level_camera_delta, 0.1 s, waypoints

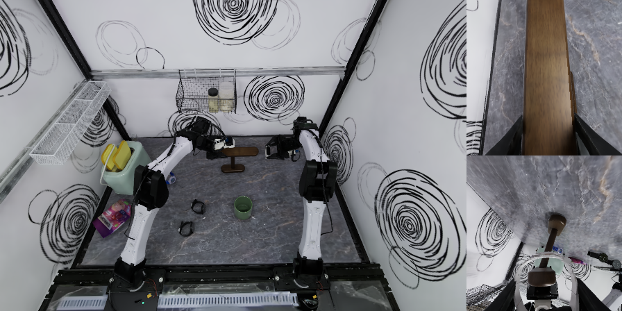R 167 731 644, -73 66 20, 2 31 -95, 59. L -45 737 647, 65 71 26, 2 32 -95, 46. Camera 882, 0 76 65, 100 0 0

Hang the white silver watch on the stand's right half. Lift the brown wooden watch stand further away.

R484496501501501500496 L500500500501500500454
